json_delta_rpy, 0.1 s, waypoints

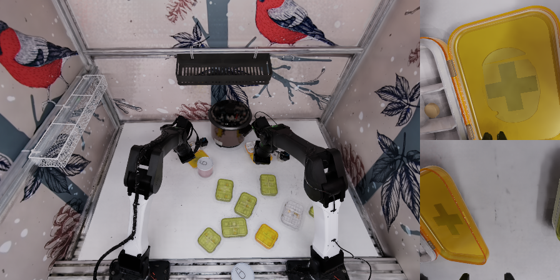R 436 -159 61, 20 4 -98, -97 15 -20, 24. L 474 163 20, 19 -17 -97, -90 -43 -10, 3. Camera -133 59 872, 65 0 -76, 0 -100 -1

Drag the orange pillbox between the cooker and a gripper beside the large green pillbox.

{"right": {"position": {"x": -0.3, "y": 0.8, "z": 0.0}, "rotation": {"roll": 0.2, "pitch": 0.3, "yaw": -0.2}}, "left": {"position": {"x": 18.1, "y": 26.6, "z": -0.2}, "rotation": {"roll": -0.1, "pitch": 0.3, "yaw": -8.1}}}
